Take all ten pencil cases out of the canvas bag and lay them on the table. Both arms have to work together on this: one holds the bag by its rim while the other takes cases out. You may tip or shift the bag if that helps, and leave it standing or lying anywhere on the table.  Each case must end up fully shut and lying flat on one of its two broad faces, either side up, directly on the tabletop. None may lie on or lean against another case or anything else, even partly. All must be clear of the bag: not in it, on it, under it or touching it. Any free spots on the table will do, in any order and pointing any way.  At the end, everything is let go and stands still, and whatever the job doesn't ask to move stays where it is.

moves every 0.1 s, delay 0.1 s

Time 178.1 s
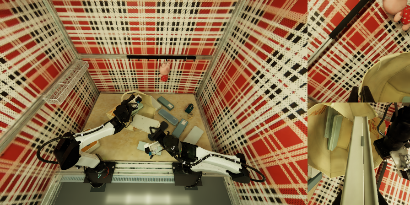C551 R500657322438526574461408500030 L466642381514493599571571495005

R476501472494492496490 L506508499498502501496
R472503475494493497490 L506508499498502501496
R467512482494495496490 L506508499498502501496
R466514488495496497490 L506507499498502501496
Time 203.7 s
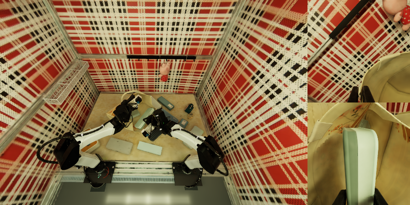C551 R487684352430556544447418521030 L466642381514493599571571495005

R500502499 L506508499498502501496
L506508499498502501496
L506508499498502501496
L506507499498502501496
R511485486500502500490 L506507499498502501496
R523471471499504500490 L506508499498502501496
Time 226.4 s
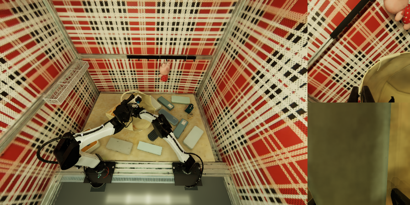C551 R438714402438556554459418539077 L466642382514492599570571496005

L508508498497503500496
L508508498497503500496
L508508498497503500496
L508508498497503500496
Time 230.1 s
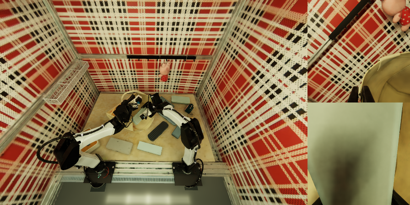C551 R483683376435570530448430548065 L467642381515492598570571495005

L504508500
L504508500
L504508500
L504508500
L504508500
L504508500
L504508500
L503508500
L503508500
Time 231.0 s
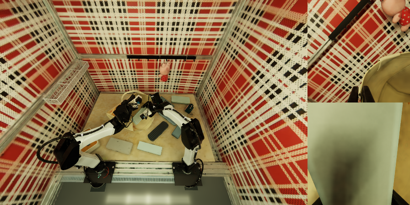C551 R483682376435569531448429548065 L467642381516492598570571494005

L503508500
R500502501 L503508500
R500502500 L503508500
R506497488493503503490 L503508500
R511491476486505506490 L503508500
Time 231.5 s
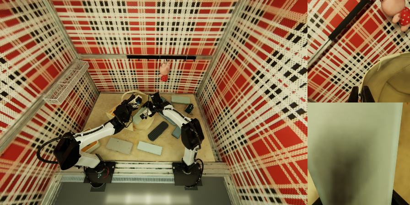C551 R483682376434569531448429548065 L467642381516492598570571494005

R515493462481510506490 L503508500
R517496451478513505490 L503508500
R512500459482511503490 L503508500
R512510462482513500490 L503508500
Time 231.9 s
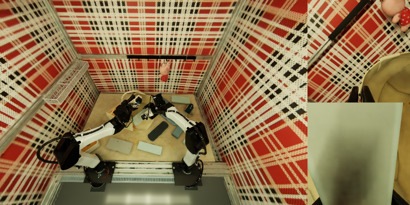C551 R487679368434570528456434561065 L467642381516492598570571494005

R513519462481516497490 L503508500
R523527460479520494490 L503508500
R530526463480523493490 L503508500
R536525470482525493490 L503508500
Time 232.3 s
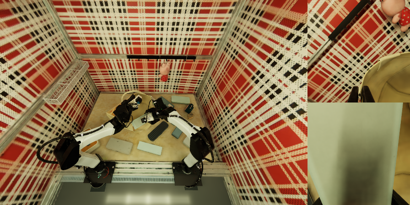C551 R491683357439575525465446576065 L467642381516492598570571494005

R540527474482525493490 L503508500
R530522481486519494490 L503508500
R532523483487518494490 L503508500
R536524484487520493490 L503508500
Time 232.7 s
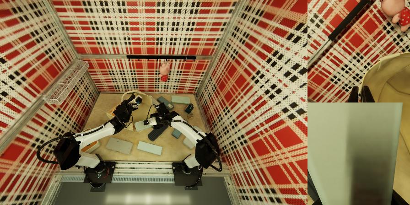C551 R499688350448581525478459589065 L467642381516492598570571494005

R533522485489517494490 L503508500
R535523483488518494490 L503508500
R536525482488519494490 L503508500
R532523483489517494490 L503508500
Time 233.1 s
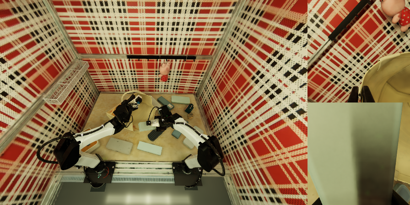C551 R508693347455586525491468594065 L467642381516492598570571494005

R534524481488518493490 L503508500
R535525479488519493490 L503508500
R531523480489516494490 L503508500
R533525477488518493490 L503508500
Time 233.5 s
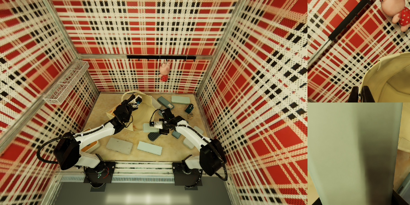C551 R516698343463590523506478597065 L467642381516492598570571494005

R533526475488519493490 L503508500
R529523478490517494490 L503508500
R532524474489518493490 L503508500
R533524473488520492490 L503508500
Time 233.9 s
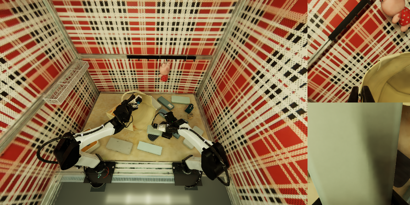C551 R524704338471594520520486597065 L467642381516492598570571494005

R529521476490517493490 L503508500
R531522472489518492490 L503508500
R533523470488520492490 L503508500
R529520473490517493490 L503508500
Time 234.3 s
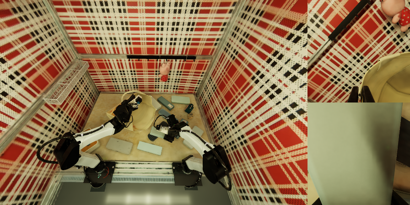C551 R531708332478596516535492593065 L467642381516492598570571494005

R531521470489519492490 L503508500
R533521468489520491490 L503508500
R528519472490517492490 L503508500
R528520472490516492490 L503508500
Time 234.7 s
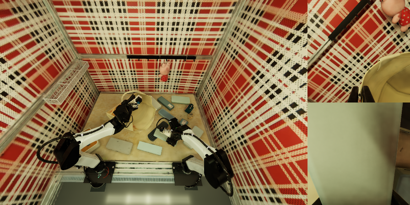C551 R538713326485598512550497586065 L467642381516492598570571494005

R527520472490516492490 L503508500
R527522472490515493490 L503508500
R524522474491513493490 L503508500
R519523479493510494490 L503508500
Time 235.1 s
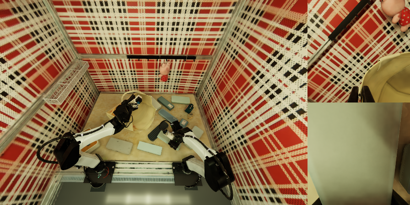C551 R544717321491599507562500579065 L467642381516492598570571494005

R515525482494507495490 L503508500
R511519487496505496490 L503508500
R509513491497504497490 L503508500
R507508493498502497490 L503508500
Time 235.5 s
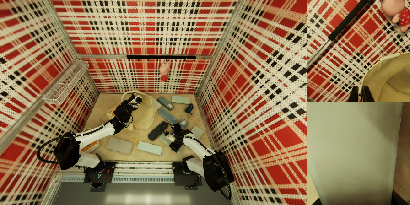C551 R546722317494600504566502575065 L467642381516492598570571494005

R507507492498502497490 L503508500
R507508491497502497515 L503508500
R507508490497502497515 L503508500
R506506491497501497514 L503508500
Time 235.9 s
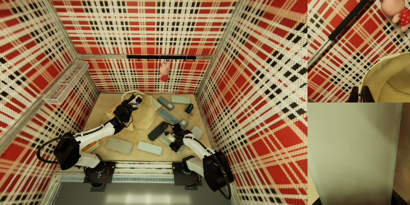C551 R547722317494600504567501574066 L467642381516492598570571494005

R504504494498501498500 L503508500
R503502497 L503508500
R502501497 L503508500
R501488497 L503508500
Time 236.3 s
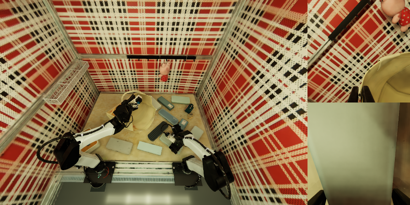C551 R548724316496600503568501573079 L467642381516492598570571494005

R501474498 L503508500
R499456501 L503508500
R498443505 L503508500
R498436504 L503508500
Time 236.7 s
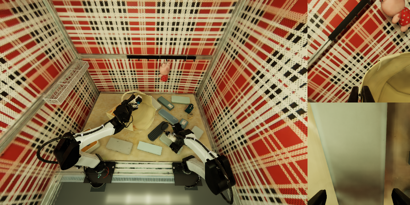C551 R548716317495600504568500573079 L467642381516492598570571494005

R499434500497499499500 L503508500
R499433497495499498500 L502508500
R499434495494500498500 L503508500
R501457492494500498500 L503508500
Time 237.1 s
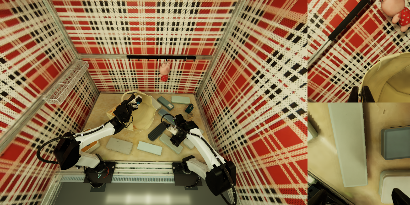C551 R546695322494600508568498573079 L467642381516492598570571494005

R503479488494500498500 L503508500
R504496486494499498500 L503508500
R502498491496499499500 L502508500
R500497496 L503508500
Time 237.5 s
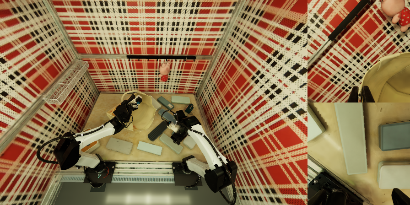C551 R547687320496600504569500572079 L467642381516492598570571494005

R499497498 L503508500
R499497499 L502508500
R498497500 L503508500
R498497501 L503508500
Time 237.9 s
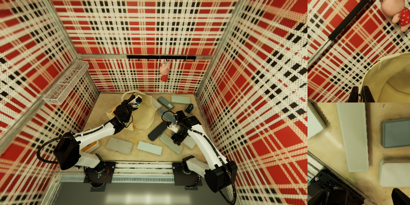C551 R547687319496600502569501572079 L467642381516492598570571494005

R498498502 L502508500
R499499501 L503508500
L502508500
L503508500
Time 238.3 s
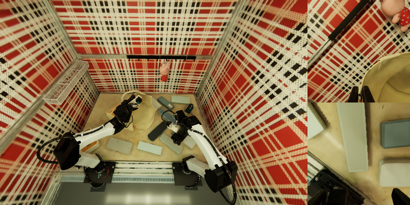C551 R547686319496600503569501572079 L467642381516492598570571494005

L503508500497500500526
L502508500497500500526
L502505500498500500519
L499494500502500497500
L498491500503499497500
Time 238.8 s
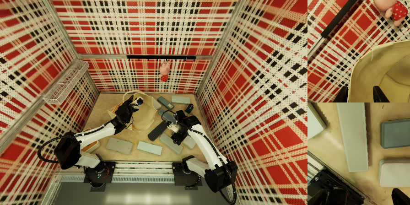C551 R547686319496600503569501572079 L468647381517498598568573490030

L498490500503499496500
L500488486503499497507
L502485472503499497507
L503479460503499497513
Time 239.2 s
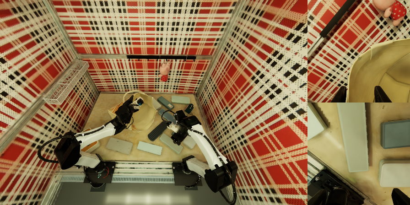C551 R547686319496600503569501573079 L469648379518499598568573489035

L500472457503498497509
L494469466504496496505
L491455461505495495514
L489443453506494493514
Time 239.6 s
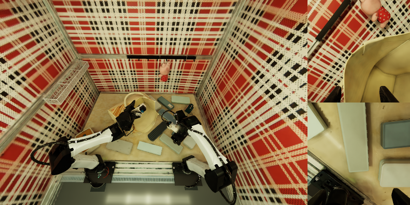C551 R547686319496600503569501573079 L474648366522503598564575483049

L488442463508494491507
L482442481509493489500
L477448498509491488500
L479452502509492488500
